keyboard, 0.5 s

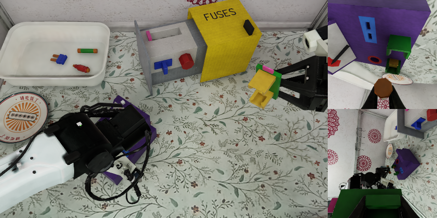R 208 384 271, -92 28 28, 33 94 13, 40. L -162 570 218, -28 86 43, -57 21 -79, 15. Camera 708, 0 87 49, 100 0 0

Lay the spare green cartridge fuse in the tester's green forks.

R> x40 L> a1 f19 x15
